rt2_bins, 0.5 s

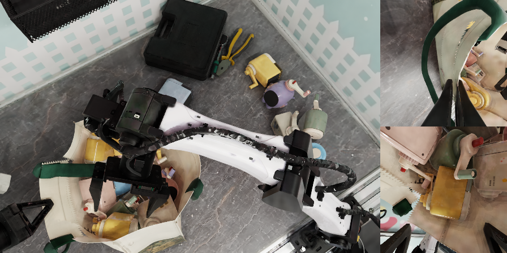R 278 77 207, -42 62 -67, -59 -74 -31, 94. L 367 211 186, 21 -76 -62, -22 -65 73, 4. Camera 160 1 820, 29 -18 -94, -53 -85 0

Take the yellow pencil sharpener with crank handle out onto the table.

0 110 153 99 113 131 118 0 128 128 128 128 128 128 255
